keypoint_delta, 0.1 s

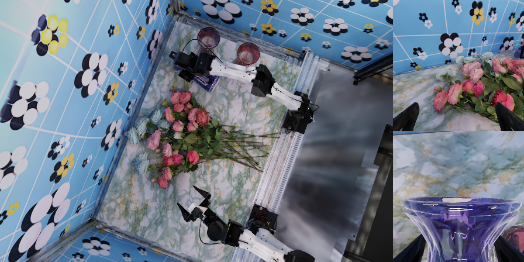R -46 1158 390, -28 91 30, 50 -13 86, 81. L -39 1011 -211, -73 18 66, 67 -1 74, 93. Camera 1210, 0 100 6, 100 0 0

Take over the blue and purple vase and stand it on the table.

R500501500502499504497500496 L500500500500500500500500500
